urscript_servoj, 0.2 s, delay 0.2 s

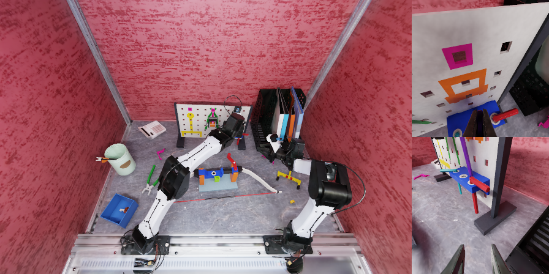R joints -12 106 52 22 -57 -28, 444 -255 114, 62 72 -31, 76 -65 0, 30. L joints -43 133 125 -20 -19 -12, 515 -108 224, 83 -34 -44, -37 -93 3, 9. Camera -111 64 879, 63 -2 -77, -1 -100 2
servoj([-0.2035, 1.8503, 0.9026, 0.3756, -0.9906, -0.4886]) # right
rq_move(177) # right
servoj([-0.7524, 2.3300, 2.1854, -0.3422, -0.3232, -0.2076]) # left
rq_move(232) # left

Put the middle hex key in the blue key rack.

servoj([-0.2035, 1.8503, 0.9017, 0.3756, -0.9906, -0.4886]) # right
servoj([-0.7370, 2.3899, 2.4307, -0.6374, -0.2736, -0.1692]) # left
rq_move(255) # left
